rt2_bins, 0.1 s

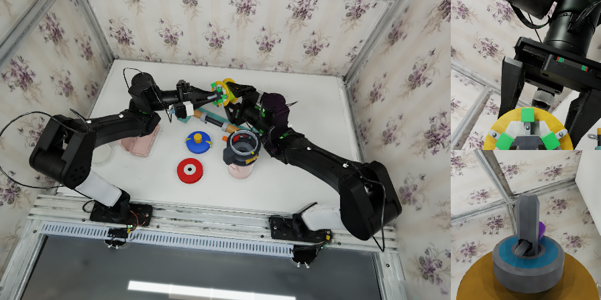R 331 -22 278, 69 73 -6, -26 16 -95, 60. L 299 29 294, 12 -99 8, -50 -13 -86, 10. Camera -188 -47 839, 50 3 -87, 9 -100 2

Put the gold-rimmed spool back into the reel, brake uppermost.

0 129 127 127 128 128 128 96 128 128 128 128 128 128 255
